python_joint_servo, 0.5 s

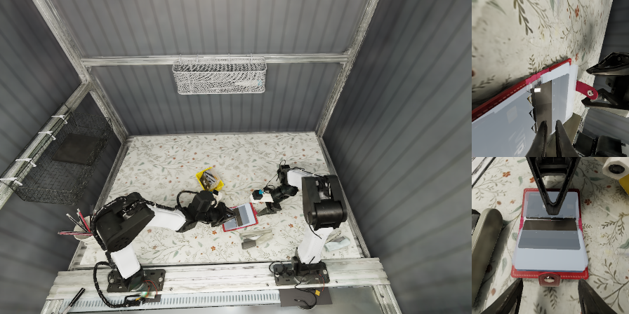R joints 2 103 56 -52 -47 -104, 253 -169 43, -16 72 -67, 97 22 0, 54. L joints -49 105 39 30 23 -73, 230 -59 31, 19 -81 -55, 12 -54 84, 10. Camera -137 -67 886, 63 -1 -78, -4 -100 -1
right.servo_j([0.040, 1.806, 0.981, -0.913, -0.813, -1.822])
right.gripper.move(0.054)
left.servo_j([-0.855, 1.827, 0.674, 0.523, 0.401, -1.279])
left.gripper.move(0.010)

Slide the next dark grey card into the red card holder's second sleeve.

right.servo_j([0.133, 1.791, 0.897, -0.736, -0.862, -1.660])
right.gripper.move(0.055)
left.servo_j([-0.852, 1.847, 0.645, 0.569, 0.418, -1.283])
left.gripper.move(0.011)
